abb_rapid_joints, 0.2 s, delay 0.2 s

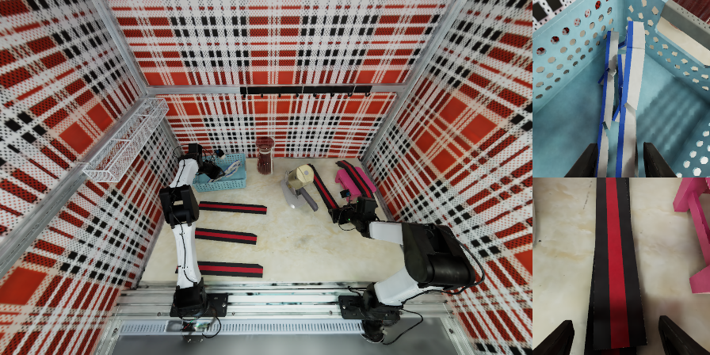R joints -4 95 33 18 -15 -14, 387 -287 30, 71 20 -68, 27 -96 -1, 76. L joints 10 146 133 -51 30 44, 592 323 73, 45 -43 -78, -66 -75 3, 39. Camera -43 58 798, 64 1 -77, 1 -100 0
T_ROB_R: MoveAbsJ [-3.7,95.5,33.5,17.6,-14.7,-13.9], vmax, fine, tool0;
T_ROB_R: g_MoveTo 75.8;
T_ROB_L: MoveAbsJ [9.5,146.3,132.8,-51.0,30.1,43.8], vmax, fine, tool0;
T_ROB_L: g_MoveTo 39.5;

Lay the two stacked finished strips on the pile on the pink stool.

T_ROB_R: MoveAbsJ [-2.5,100.9,35.5,22.4,-13.8,-13.0], vmax, fine, tool0;
T_ROB_R: g_MoveTo 75.7;
T_ROB_L: MoveAbsJ [9.3,146.6,134.0,-51.0,30.3,44.2], vmax, fine, tool0;
T_ROB_L: g_MoveTo 40.0;
